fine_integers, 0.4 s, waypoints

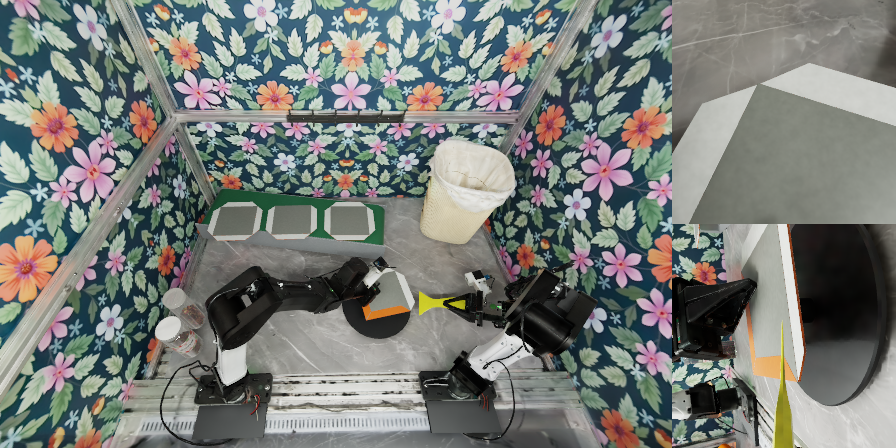R 184 -297 128, 33 87 -37, -5 -38 -93, 7. L 271 -104 89, 41 -69 -59, -86 -51 0, 0. Camera -146 42 898, 64 -2 -77, -2 -100 1
18447,-29675,12797,-19429,2680,-2945,716,27087,-10353,8908,21416,-12158,10810,0

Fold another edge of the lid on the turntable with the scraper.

19029,-29476,13398,-19145,2808,-2824,0,27080,-11379,8178,21563,-12214,10687,0
